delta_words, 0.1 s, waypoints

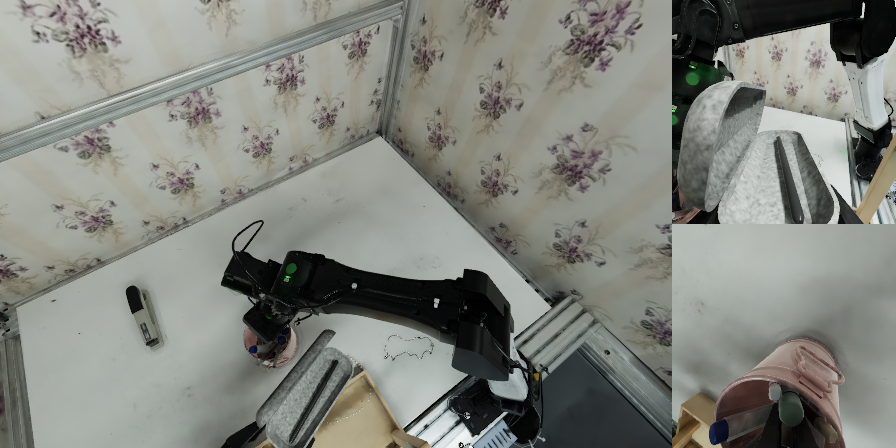R -143 643 150, -37 92 -10, 54 31 78, 9. L -67 534 -21, 63 -1 78, 78 -4 -63, 65. Camera 757, 0 86 52, 100 0 0

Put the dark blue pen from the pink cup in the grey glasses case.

R right 1 up 7 away 3 tipaway 0 close 6 L right 0 tipaway 0 close 40
